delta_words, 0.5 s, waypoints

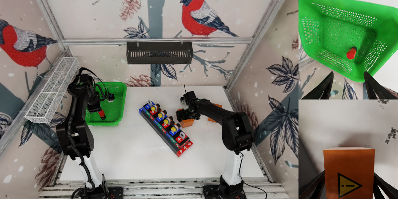R 236 841 549, -10 94 32, 96 1 27, 90. L -313 714 547, -4 94 33, 26 33 -91, 66. Camera 887, 0 77 64, 100 0 0

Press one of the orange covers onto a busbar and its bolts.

R right 1 up 3 tipaway 0 close 59 L right 0
